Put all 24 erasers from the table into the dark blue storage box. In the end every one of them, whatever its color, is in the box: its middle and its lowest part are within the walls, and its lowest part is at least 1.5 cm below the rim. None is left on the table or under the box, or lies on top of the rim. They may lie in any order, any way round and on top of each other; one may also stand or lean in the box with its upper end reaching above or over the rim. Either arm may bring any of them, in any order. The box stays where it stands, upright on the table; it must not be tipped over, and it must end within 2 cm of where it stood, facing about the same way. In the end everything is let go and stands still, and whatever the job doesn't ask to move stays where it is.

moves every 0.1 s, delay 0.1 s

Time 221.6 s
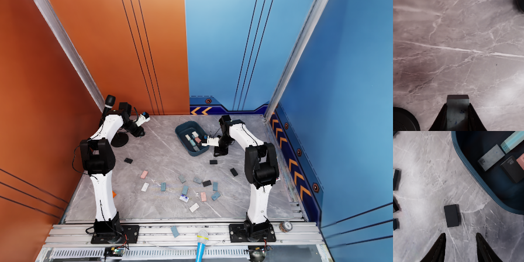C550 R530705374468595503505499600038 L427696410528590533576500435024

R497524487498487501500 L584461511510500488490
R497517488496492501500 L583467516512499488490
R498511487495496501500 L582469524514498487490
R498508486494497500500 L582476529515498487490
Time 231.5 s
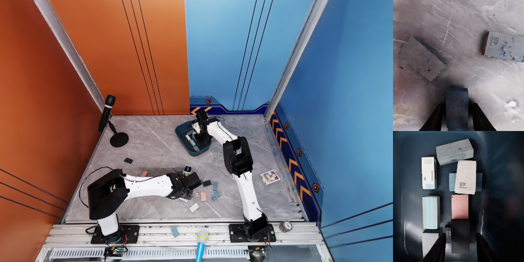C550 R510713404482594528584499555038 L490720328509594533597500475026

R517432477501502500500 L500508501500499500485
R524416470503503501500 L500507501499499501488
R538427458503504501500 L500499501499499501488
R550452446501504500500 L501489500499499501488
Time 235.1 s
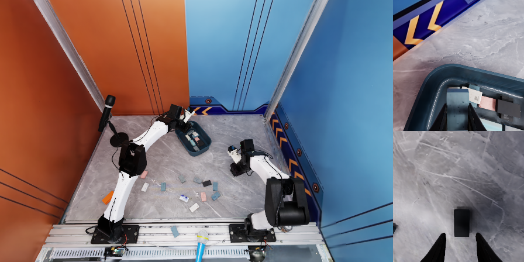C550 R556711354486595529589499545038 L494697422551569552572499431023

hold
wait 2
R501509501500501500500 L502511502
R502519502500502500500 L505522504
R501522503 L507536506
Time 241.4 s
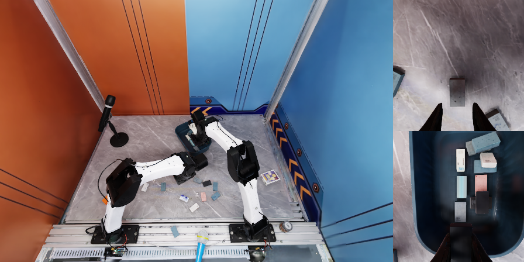C550 R505699392482594529584499554024 L486711345482594529584499554038

L499531502
R499508502 L495532500498498503500
R497516503 L494531499498498503500
R496530506 L494527500498498503500
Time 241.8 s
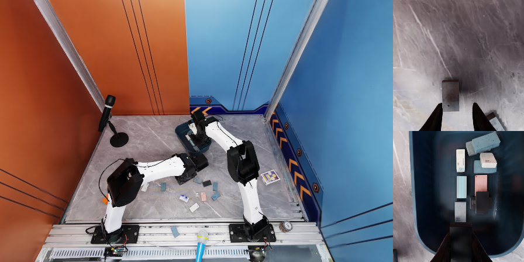C550 R505699392481593530584499554024 L487715346483594530584497554038

R495544506 L494525500498498503500
R496549504 L494525500498498503500
R497547502 L493526499498498504500
R497534502 L492526498497498504500
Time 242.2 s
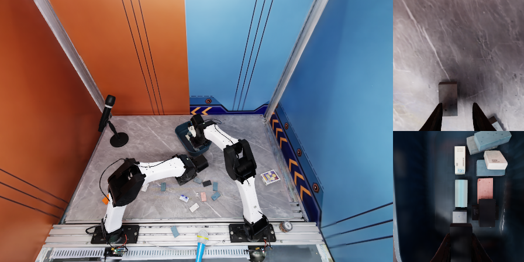C550 R504709394482594529584499554024 L488716346485594531584496554038

R497524502 L492526498497498504500
R497516500501500500515 L492523498497498504474
R499513498500500500515 L492522498497498505474
R499502496498500499512 L492520498497498504485
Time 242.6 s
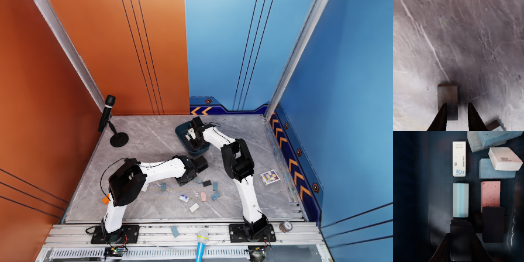C550 R503714396481593531584499554037 L488718346484594531584496554013

R499490496 L492519498497498504500
R502468496498498499500 L492509499497498504500
R505450496498495499500 L493500499497498504500
R524445483497491498500 L493481500498502504500
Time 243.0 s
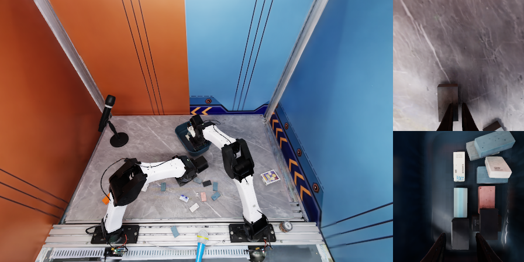C550 R502708397481593532584499555038 L487718346484594531584496554012

R540442471496487497500 L494463502499506504500
R561455457496485497500 L493443506500518503500
R571465450497484498500 L491427509502528502500
R569484440496482499500 L485423517502536502500
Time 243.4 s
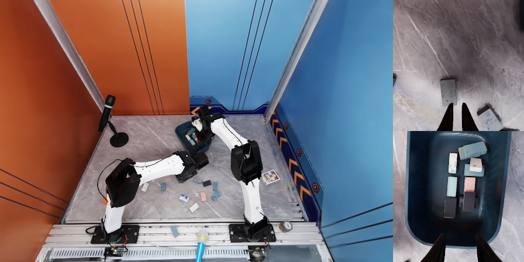C550 R518691391480594529578498562038 L488703347488593534590496543012

R561495438497480499500 L480427523502540503500
R534507430498479500500 L471449536501543505500
R512512423499479501500 L465468544500545506500
R476515428500478502500 L470490555500547505500
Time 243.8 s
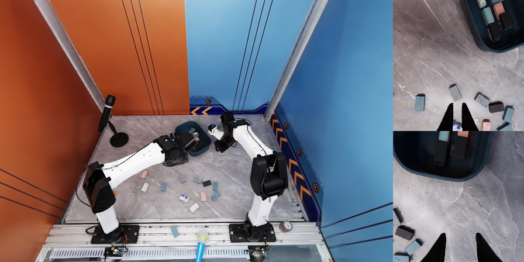C550 R535692374479595522571499571038 L480682356500591541599494513012

R452515438502479503500 L483501564501549503500
R436518449502481503500 L514507569502551499500
R435524452501484503500 L539513572503552498500
R445527461501489502500 L558525566502553498500
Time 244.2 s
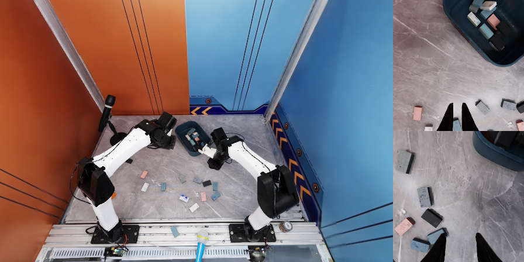C550 R518699351474595515549500587038 L471678379513591539595500470012

R455530468501492502500 L564532557502552498500
R472529483501496502500 L557540542501547498500
R485531492 L546547531500543498500
R496525497 L528548516498534498500
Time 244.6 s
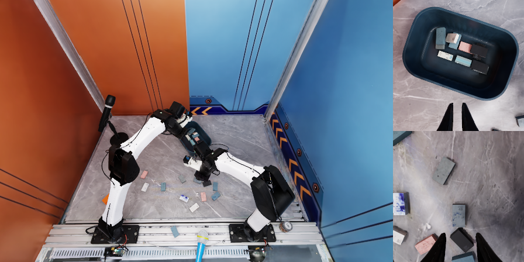C550 R506707343471595513540500591038 L488687395529590533572502430012

R501516498 L517545508498527498500
R502508498 L508532503498517497500
R503506497 L508521503499511496500
R504507495 L508518504499506496500
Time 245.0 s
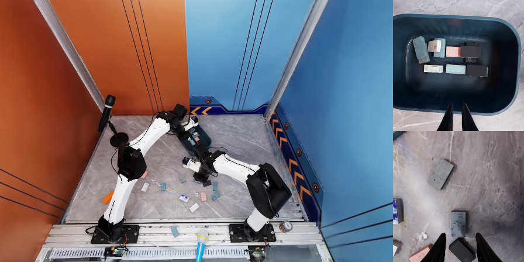C550 R505709344470594515542499591038 L490694396534590526556502417012

R505507494 L507516504498504496500
R504506494 L506516503498503496500
R503504496 L506516503497502496500
R502501498 L505517503497501497500
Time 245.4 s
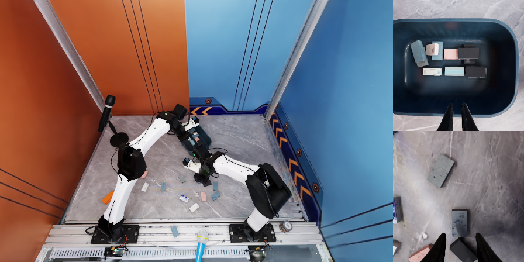C550 R506711343471595514542500591038 L491695397536590525554502416012

L503513503
L502508502
L501502500
hold
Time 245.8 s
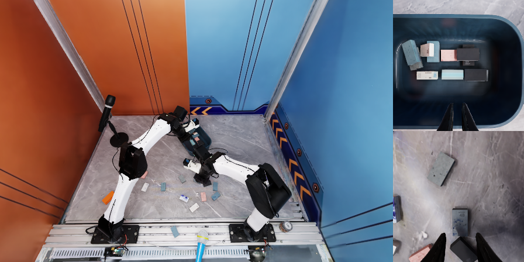C550 R506711343471595514542500591038 L492699397538590522553498415012

L500498500
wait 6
L499498500
L499498500
L499498500
R499510500 L499498500
R499521500
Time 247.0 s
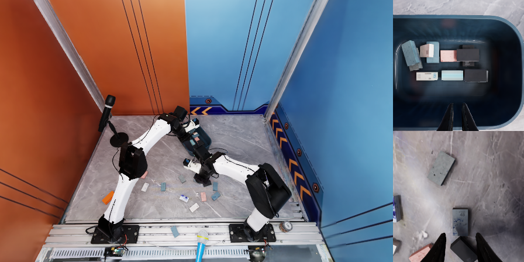C550 R506712342471595513542500591038 L492699397539589523553498415012

R498524501 L500498500
R496523505 L499498500
R494517507 L500498500
R493513507 L500498500
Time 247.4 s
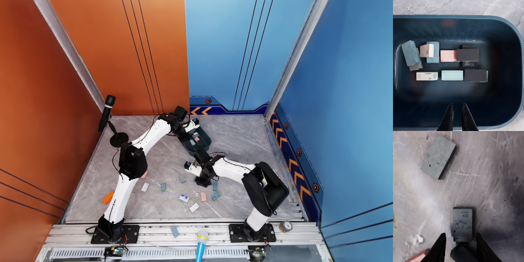C550 R507718341472595512542501591038 L492699397539589523553498415012

R494511506
R495511505 L500498500
R496511503 L500498501
R496511503 L500498501
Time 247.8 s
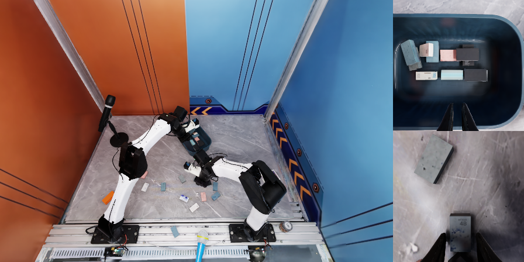C550 R506720342471595513542500591038 L492699397538590522553498415012

R497511502 L500498501
R497512502 L500498501
R498513501 L500498501
R499515500 L500498501
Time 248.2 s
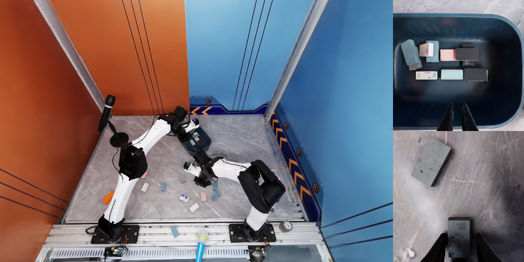C550 R505720343470594515542499591038 L492699397538590522553498415012

R500515498 L500498501
R501514497498499498500 L500498501
R502512496497499497473 L501498501
R502510495497499497473 L501498501
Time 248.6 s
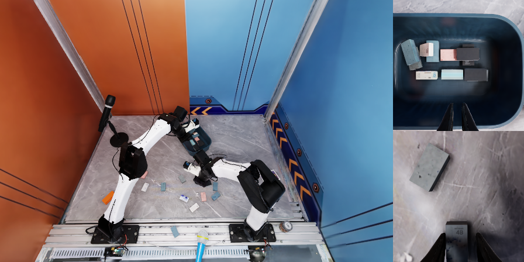C550 R505720344469593517542498591026 L492699397538590522553498415012

R502508494497499497486 L499489496
R503506494497500497489 L497481490500500501500
R503497495496500497489 L487468479499500502507
R502487495497499497489 L479454470500500502507
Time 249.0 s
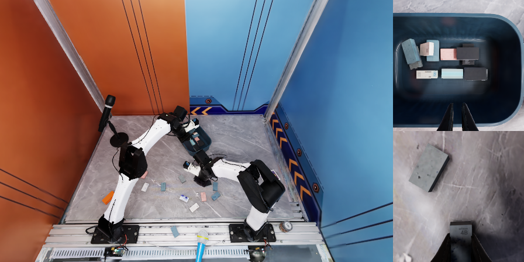C550 R505720344469594517542498591023 L491697396537590522554498416014

R502467500498501498490 L463451460500500501523
R501448507500503500490 L449457455499500502519
R507433526503508503490 L436476456498500503530
R516429540504512504490 L432490461498500503520
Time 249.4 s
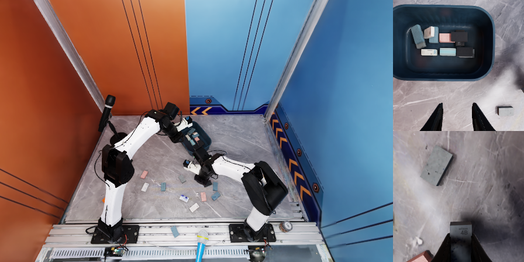C550 R505709345470594515543499590023 L477681383536591523556499417046

R528444554503516504490 L435506458498501503512
R533458559502516503490 L442511456498503502500
R516473564501514504490 L470519448500504501500
R498483570500513504490 L496525444501505500500
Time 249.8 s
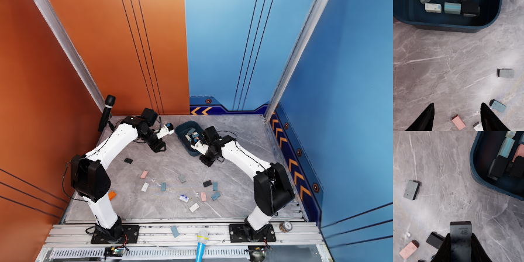C550 R514693363470592527559496580023 L456683370530593520559499419057

R472493569500512505490 L528532449501504500500
R455496565501513505490 L550535457501503500500
R447500563503516506490 L560538468501500500500
R443505562504517505490 L558541472501496501500
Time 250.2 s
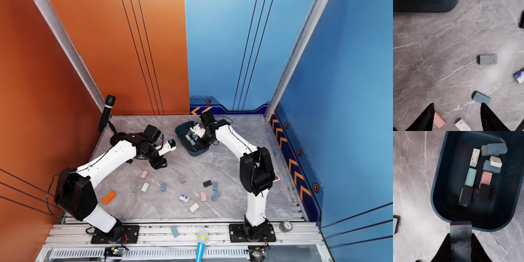C550 R505690388471590533570497571023 L466693350530594517552498415057

R452513559503517505490 L548543479501494501500
R462520558503517504490 L541548485500493501500
R478523545502515503490 L525548493499494502500
R487521535501513502490 L513542499499494501500
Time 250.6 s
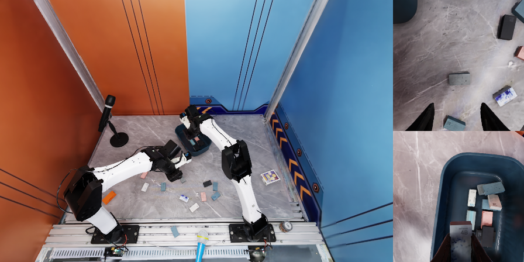C550 R490695405471587540580498560023 L482704342530594517553499415057

R494513520501508501490 L505528503500496501500
R495504514502505502490 L502518501
R496501508502503501490 L501513500
R496500508502502501490 L499513497
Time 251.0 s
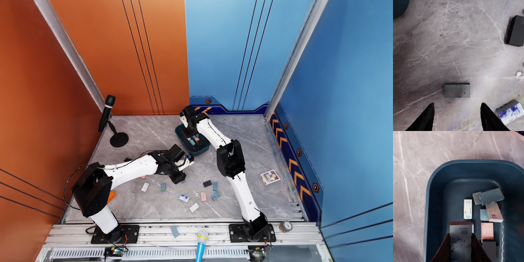C550 R490698408474588541583499555023 L483707344530593519556499417057

R496500508 L498514496
R496500508 L498514496
R496502506 L497513496
R497505503 L497510497
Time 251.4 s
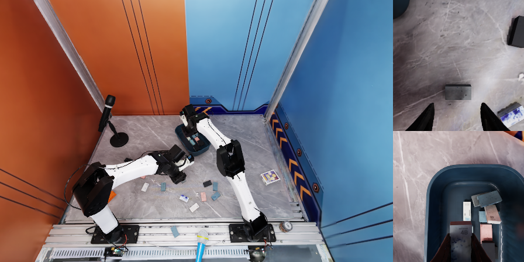C550 R489698410474587542584499554023 L483710344529594519556499417057

R498504502 L499504498
R498501502
R497498502
R498498501
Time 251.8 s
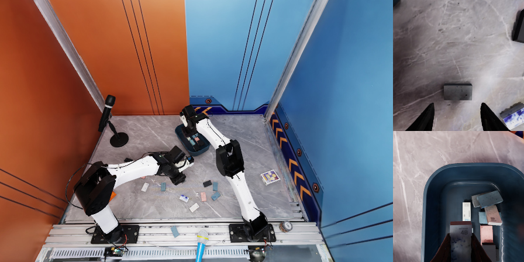C550 R490699410474587542584499554023 L482711343528594518556499417057

R498498501
hold
hold
hold
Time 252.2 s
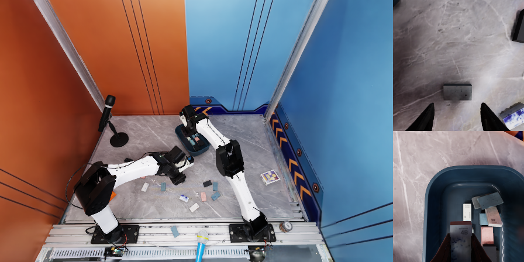C550 R489698410474587543584499554023 L482711343528594518556499417057

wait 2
R499512502 L500511500
R497523505 L500521500
R496538507 L500526500
R496550506 L501524501
R498548503 L503514503
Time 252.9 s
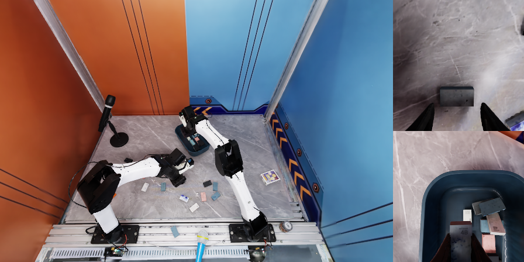C550 R487705413473586544584499554023 L482718342526595517556499417057

R498537502 L504508504502501498500
R499519501500500500516 L503507503
R499507501501500501516 L502508501
R501493497501500500512 L501509500
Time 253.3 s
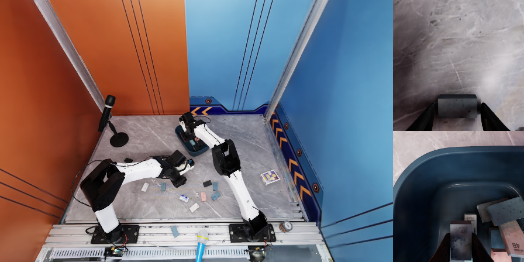C550 R487713414473586543584499554038 L483720344528594518556499417057

R504483493 L500509500
R510463482 L499511499
R515443473498500499500 L497513497
R526430455498500499500 L496515496
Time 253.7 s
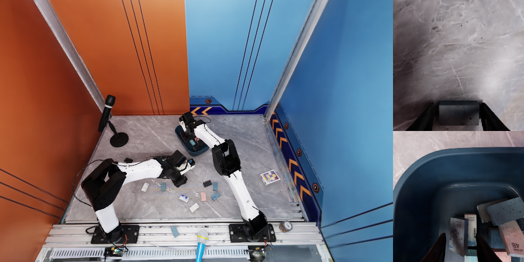C550 R488711412475588541584499554038 L484720345530593520556500417057

R533423443499500500500 L494517495498501502500
R542441429498500499500 L493517494497501503500
R544459425498500499500 L492517492496501504500
R546480423497500498500 L491515491496501504474
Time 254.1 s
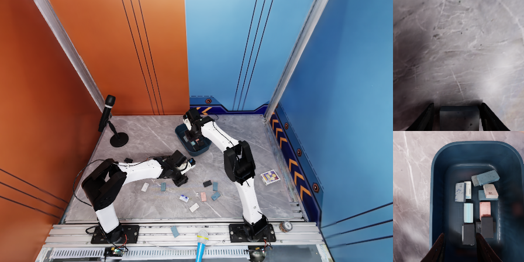C550 R497693396475588540584499554038 L485720346532592522556500417057

R545490425497500498500 L490512491496500505474
R542492426 L489510491495500505485
R540492426500500500500 L489507490495501505489
R531493423500500500500 L489498491495501505489
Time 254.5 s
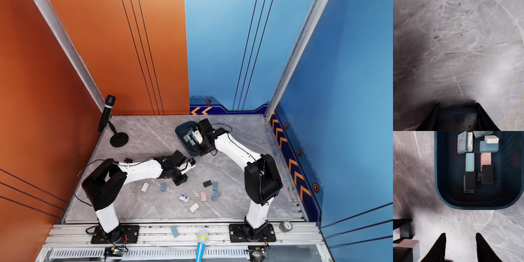C550 R511691371478591535584499554038 L486720346533592522556500417043

R522496420500501499500 L490488491496501505489
R507503416 L492467495497501504490
R500510413497502498500 L495447500498501502490
R489515417495504497500 L502425518502501497490
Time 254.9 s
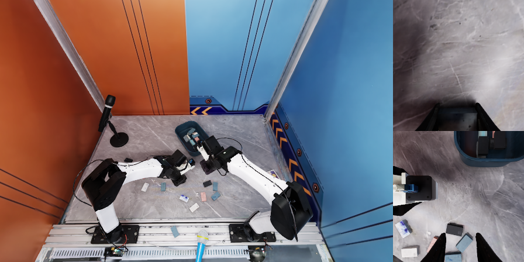C550 R515689346476590536582499557038 L484718344528594518556499417043

R482518422495506496500 L506414531504501494490
R475520428495508496500 L504426548504502494490
R474522433496510496500 L501443557502502495490
R473523438496512495500 L503469564500504497490
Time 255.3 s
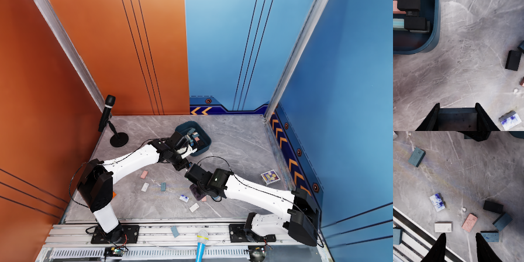C550 R501694316475592531578500562038 L488690361536589528558502418043

R471523441497512495500 L505491566498505498490
R467518444498512497500 L507503567497506497490
R463515445499512499500 L509504570499506496490
R467519453500511499500 L509510563500506494490
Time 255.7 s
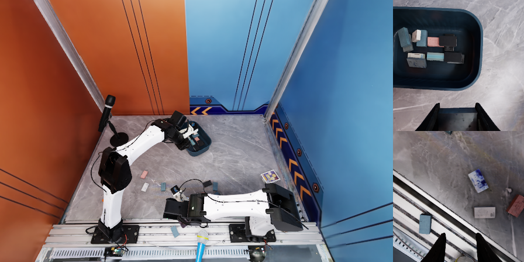C550 R487702293481594527580499560038 L491689387538588528557501418043

R472524459500510499500 L508517554501506494490
R486526478501509499500 L504525530499505496490
R495525493501508500500 L503525515499505496490
R501514504502506500500 L503514504500504496490
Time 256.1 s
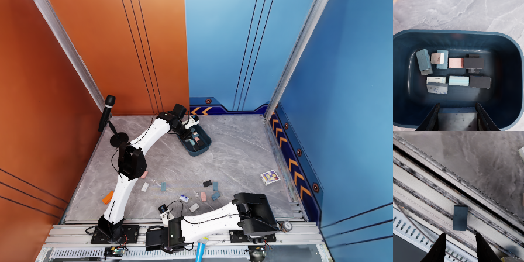C550 R479710281484595526582498557038 L492696401540587528556500417043

R504506507503504500500 L504502503502504496490
R509504508503503498500 L503495505502503496490
R511504508503502497500 L503491505503503496490
R513504508503502496500 L502492504502503496490
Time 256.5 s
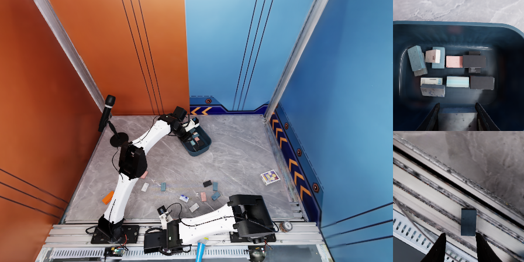C550 R476712280481595526584502555038 L493701401541587526555499417043

R513504508503502496500 L502492504502503496490
R513504507503501496500 L501493503502502497490
R511502506502501497500 L500494503
R507500504 L500495502
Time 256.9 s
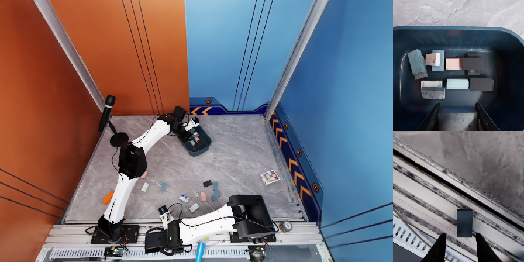C550 R478713281483595528584499554038 L493700401544586527554499416043

R503498502 L500496500
R501497501 L500496500
R500497500 L500496500
R500497500 L499497500
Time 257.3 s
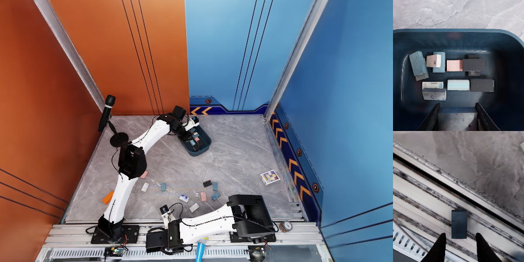C550 R479714282485595529584497554038 L493700402545585527553499415043

R499497500 L499497500
R499497499 L500497500
R499497499 L500497500
R499498499 L499497500
L499497500
L500497500
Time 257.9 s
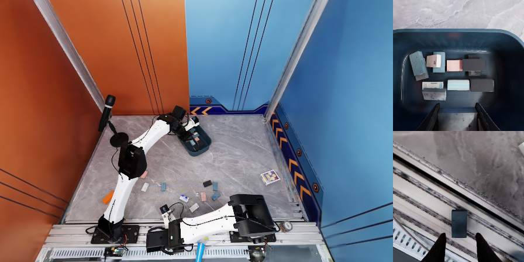C550 R479713282484595529584498554038 L493700402545585527553499415043

L500497500
R500510495500501500500 L505507503
R501520491500502500500 L510517506
R501524493 L514530509
R498526495 L518545511
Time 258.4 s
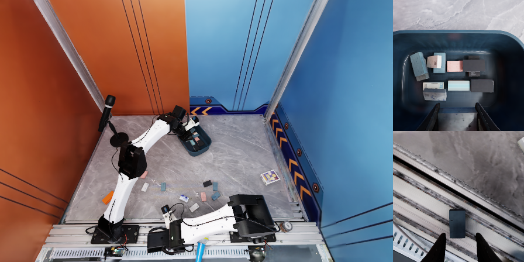C550 R480715282485595529585498552038 L494699403545585528553500415043

R496523498 L515552508
R496520499 L511553504496499502490
R496517500 L509539501497499502515
R497516500 L507529500498499502515
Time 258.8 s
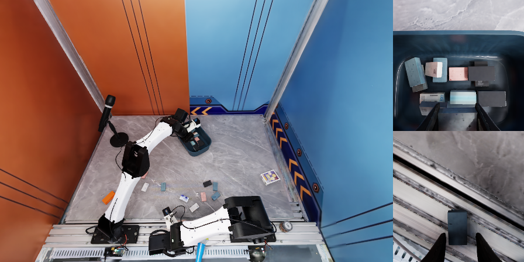C550 R480719281484595528586499551038 L496707406546584529553500415045

R498516500 L503515498498499502511
R499516500 L500505495497499502500
R499516500 L493485490496497503500
R500517500 L488465486496494503500
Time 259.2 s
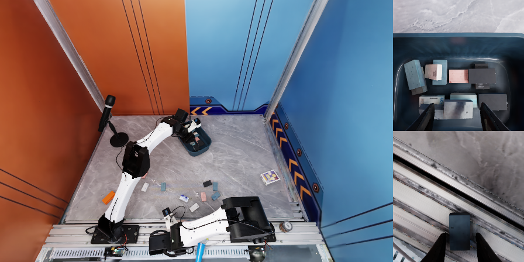C550 R480721281484594528586499551038 L496707406546584529553500415057

R500517500 L475448476496489504500
R500517500 L464436467496485504500
R501516500 L449449456496483504491
R501515500500500497500 L438471450494481505491
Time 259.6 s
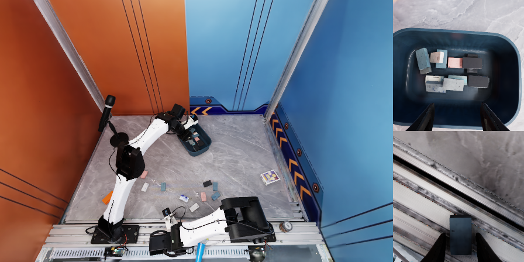C550 R479722281483594529586500551038 L491691398542586530559498420055

R502513499500500496473 L432505449493479506490
R502511499500500496473 L434523456494479506495
R502508498499499497486 L438531458495479506500
R502506498499500497489 L440528461497480505500
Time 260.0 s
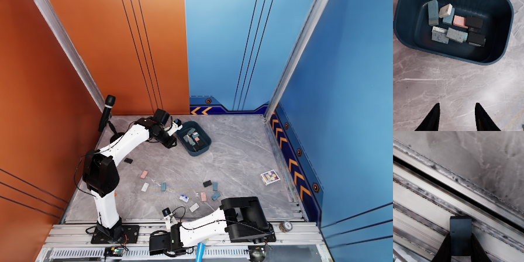C550 R479722281483594529586500551023 L467689377531591529575496433044

R502496498499499497489 L441524461499480504500
R501486498499499497489 L440522461500480504500
R500465501 L440525460499480504500
R496444502 L440529460498481505500
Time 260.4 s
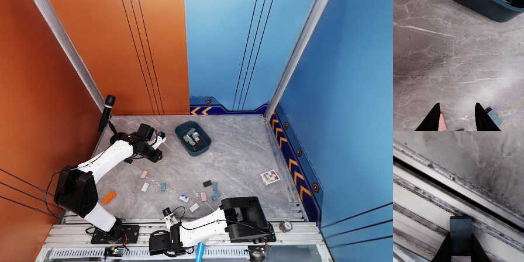C550 R480721282485594530586497551023 L450695363524592531584496447044

R497427514 L447535464497482505500
R503421524 L453539468497484505500
R514433543500498497490 L470537481498488504500
R522446554500496494490 L482535492498492504500
